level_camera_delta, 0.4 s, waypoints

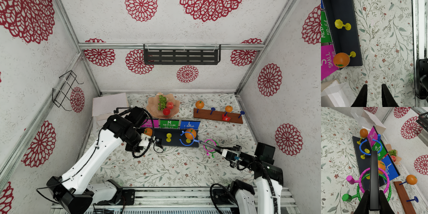R 285 681 288, -76 32 56, 35 -53 78, 14. L -89 658 298, 22 97 13, -16 16 -97, 21. Camera 894, 0 78 63, 100 0 0

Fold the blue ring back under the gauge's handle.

R428529500533447488486 L521501478509563487509
